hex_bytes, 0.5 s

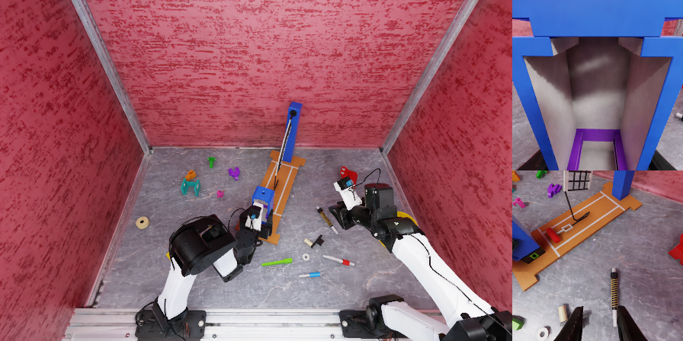R 274 716 436, -36 67 65, 88 0 48, 30. L 29 790 469, 35 3 94, 94 -1 -35, 64. Camera 893, 1 77 64, 100 -1 0

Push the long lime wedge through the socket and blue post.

800800800800800800A947F77F98007FE80D7F5207
